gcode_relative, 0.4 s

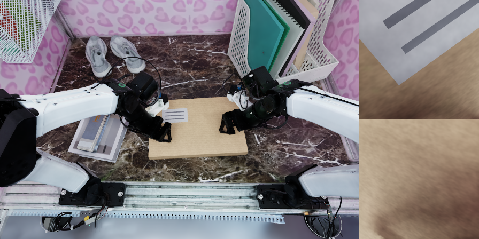R 205 -144 74, 9 38 -92, 33 -88 -33, 89. L 183 108 62, -6 -34 -94, -44 -83 33, 89. Camera -119 1 713, 49 5 -87, 2 -100 -4

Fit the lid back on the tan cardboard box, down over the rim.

T1 G91 G1 X0.3 Y-0.2 Z0.6 A0.1 B0.2 C0.2 S89.0
T2 G91 G1 X-0.2 Y0.5 Z0.5
